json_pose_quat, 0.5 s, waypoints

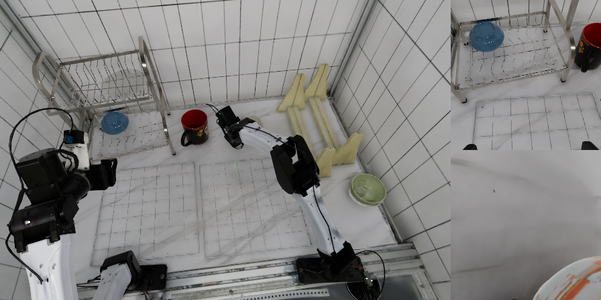R 533 -64 25, 60 -16 -78, 43 -76 49, 14. L 242 336 309, 82 1 -58, 0 -100 0, 69. Camera -100 0 864, 55 0 -83, -4 -100 -3
{"right": {"position": [0.533, -0.064, 0.025], "rotation": [0.180, 0.897, 0.296, 0.274], "gripper": 0.014}, "left": {"position": [0.242, 0.336, 0.309], "rotation": [0.002, -0.888, -0.001, -0.461], "gripper": 0.069}}

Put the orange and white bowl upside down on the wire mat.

{"right": {"position": [0.512, -0.052, 0.075], "rotation": [0.132, 0.916, 0.283, 0.251], "gripper": 0.000}, "left": {"rotation": [0.003, -0.888, -0.001, -0.461], "gripper": 0.070}}
